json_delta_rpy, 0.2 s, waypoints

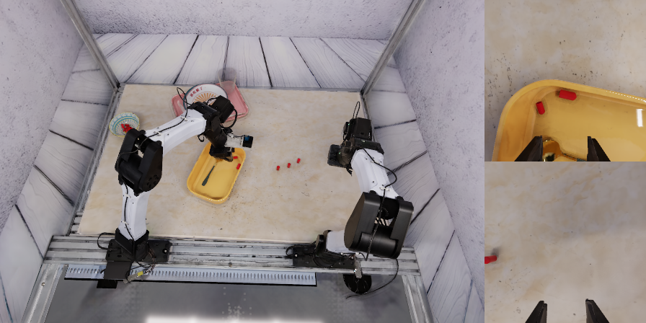R 315 -367 121, 41 -8 -91, -18 -98 0, 29. L 337 15 92, -5 -37 -93, -99 14 0, 34. Camera -165 -37 951, 48 1 -87, 3 -100 1

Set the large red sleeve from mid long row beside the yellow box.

{"right": {"position": {"x": 0.0, "y": 0.1, "z": 0.0}, "grip": 0.35}, "left": {"position": {"x": 5.2, "y": -25.6, "z": -28.9}, "rotation": {"roll": 1.4, "pitch": -1.6, "yaw": 1.4}, "grip": 0.40}}
